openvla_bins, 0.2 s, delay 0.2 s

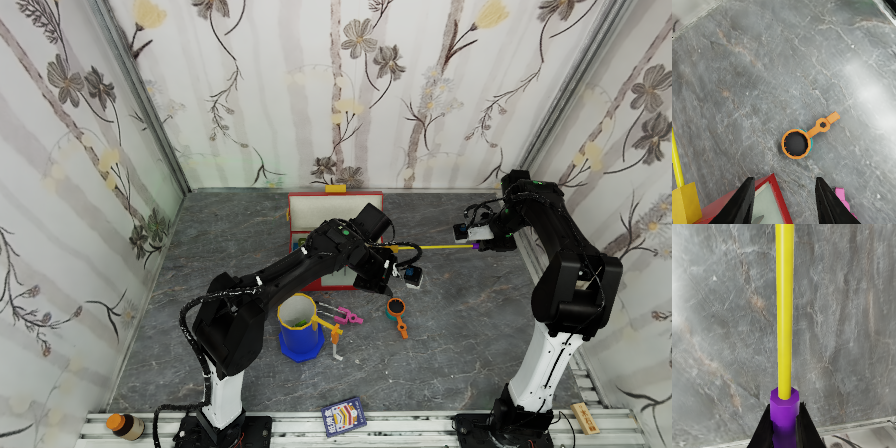R 398 59 937, -14 50 86, -5 -87 50, 15. L 130 141 815, 59 52 62, -38 86 -35, 45. Camera 891, 1 -63 -77

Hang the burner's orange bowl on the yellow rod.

128 128 128 128 128 128 2 134 138 131 140 124 153 123
